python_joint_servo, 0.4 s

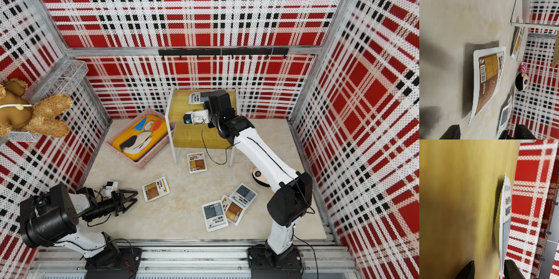R joints 32 102 105 -27 13 -85, 481 -58 354, 88 27 -40, 38 13 92, 25. L joints 34 90 23 -20 68 -4, 232 277 47, 52 -76 -38, 24 -30 92, 46. Camera -117 -64 881, 63 0 -77, 0 -100 -1
right.servo_j([0.559, 1.788, 1.834, -0.470, 0.234, -1.488])
right.gripper.move(0.025)
left.servo_j([0.592, 1.575, 0.401, -0.351, 1.181, -0.062])
left.gripper.move(0.046)

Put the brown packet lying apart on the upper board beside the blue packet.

right.servo_j([0.626, 1.565, 1.672, -0.534, 0.319, -1.447])
right.gripper.move(0.026)
left.servo_j([0.557, 1.607, 0.361, -0.197, 1.176, -0.141])
left.gripper.move(0.047)
